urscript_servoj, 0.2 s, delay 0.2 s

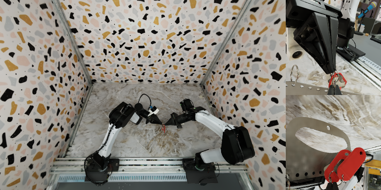R joints 16 81 49 -43 -48 99, 224 -110 125, -3 76 -65, -97 -17 -16, 2. L joints -35 136 63 89 90 -26, 240 -69 115, -58 -82 0, -81 57 16, 2. Camera -144 77 874, 64 -3 -76, -1 -100 3
servoj([0.2771, 1.4161, 0.8636, -0.7466, -0.8362, 1.7288]) # right
rq_move(250) # right
servoj([-0.6185, 2.3727, 1.1052, 1.5606, 1.5743, -0.4601]) # left
rq_move(251) # left

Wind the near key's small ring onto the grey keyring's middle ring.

servoj([0.3108, 1.4153, 0.8519, -0.8038, -0.9407, 1.7229]) # right
rq_move(255) # right
servoj([-0.5908, 2.3787, 1.1419, 1.5075, 1.5400, -0.4427]) # left
rq_move(255) # left
